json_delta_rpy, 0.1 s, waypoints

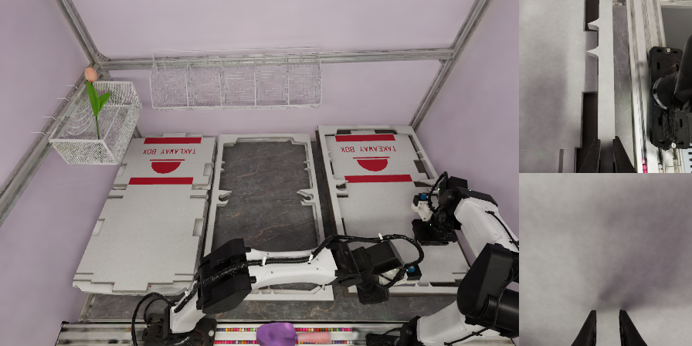R 280 -383 81, 3 1 -100, 9 -100 -1, 22. L 124 -229 114, 0 -60 -80, -100 -8 6, 12. Camera -93 46 876, 60 8 -79, 9 -100 -3

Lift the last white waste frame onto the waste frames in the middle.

{"right": {"position": {"x": 11.6, "y": -7.5, "z": 27.8}, "rotation": {"roll": -0.1, "pitch": -1.7, "yaw": 0.1}, "grip": 0.34}, "left": {"position": {"x": 0.0, "y": -0.1, "z": 0.1}, "rotation": {"roll": 0.0, "pitch": -0.1, "yaw": 0.0}, "grip": 0.00}}
